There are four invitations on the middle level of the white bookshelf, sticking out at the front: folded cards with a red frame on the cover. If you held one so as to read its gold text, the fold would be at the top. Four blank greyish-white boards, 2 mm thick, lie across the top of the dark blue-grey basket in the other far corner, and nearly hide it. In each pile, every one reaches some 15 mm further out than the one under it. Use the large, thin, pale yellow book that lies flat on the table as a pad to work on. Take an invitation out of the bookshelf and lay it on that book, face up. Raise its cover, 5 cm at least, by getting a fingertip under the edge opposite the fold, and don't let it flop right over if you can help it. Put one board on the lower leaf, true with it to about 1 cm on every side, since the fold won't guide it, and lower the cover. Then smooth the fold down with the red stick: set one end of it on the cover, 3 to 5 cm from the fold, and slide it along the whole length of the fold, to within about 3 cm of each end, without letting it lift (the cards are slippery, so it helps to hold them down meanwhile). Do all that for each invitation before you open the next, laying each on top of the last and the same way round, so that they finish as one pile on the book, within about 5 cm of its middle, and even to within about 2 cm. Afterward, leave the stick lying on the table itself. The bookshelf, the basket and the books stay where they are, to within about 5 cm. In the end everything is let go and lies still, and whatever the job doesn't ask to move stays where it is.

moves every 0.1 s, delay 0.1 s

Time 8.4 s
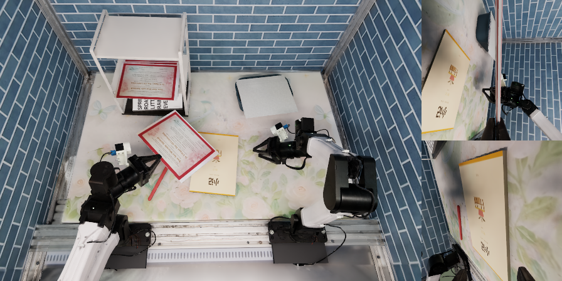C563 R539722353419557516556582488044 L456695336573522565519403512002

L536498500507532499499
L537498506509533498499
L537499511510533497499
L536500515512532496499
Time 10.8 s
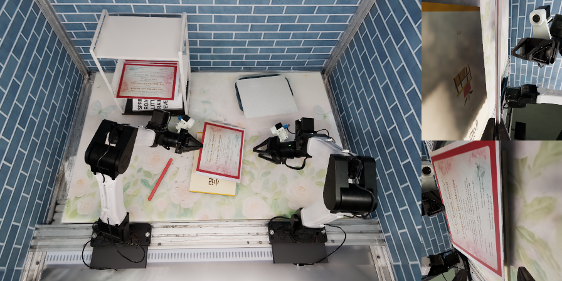C563 R539722353419557516556582488044 L488725361596523486523403495002

L504497487496505496499
L504497487496505497499
L504497488496505497499
L503498489496504497499
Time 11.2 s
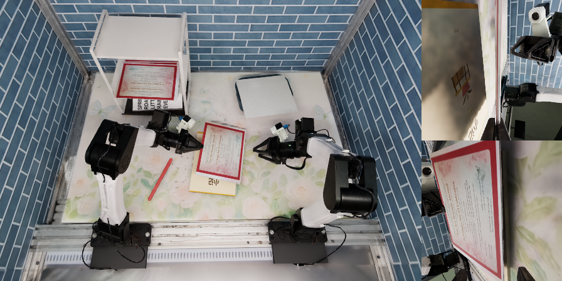C563 R539722353419557516556582488044 L489725359596522484521402496002

L501498493497502498499
L500499497
hold
hold
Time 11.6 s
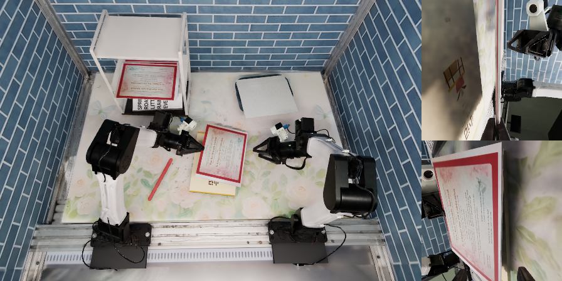C563 R539722353419557516556582488044 L490724358596519481519402497002

hold
hold
hold
hold
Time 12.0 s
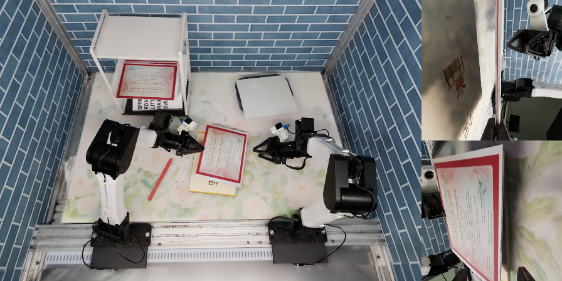C563 R539722353419557516556582488044 L489724357596519481519402499002

hold
hold
R495509496501499503500
R490517492502499507500
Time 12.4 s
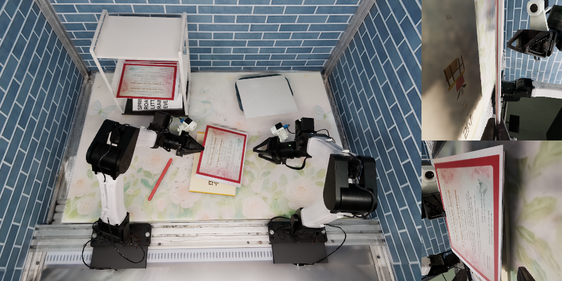C563 R539722354420557516556582488044 L489724357596519481519402498002

R483527488502499512508
R476530485502498515508
R470518495504498514505
R468505504506499511500
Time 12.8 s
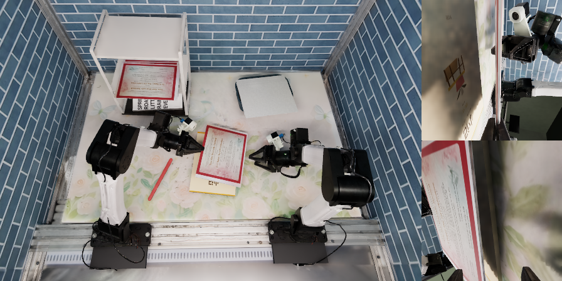C563 R535732349416552515550585486051 L489724357596519481519402498002

R467495512508500509500 L501505500501500502499
R467493512506500508500 L501510500501500504499
R477495508503501506500 L501510500501500504514
R488496505502501504500 L501509501501500504510
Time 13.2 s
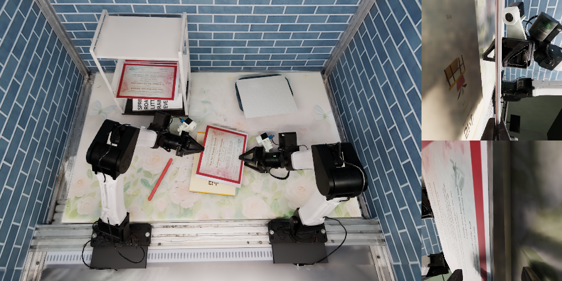C563 R526734350412545515544589491052 L489725357596520481520402498003

R496497503502502502500 L501507502501500503507
R498499500 L501506504
R498500497 L501505504
R498501496 L501505504
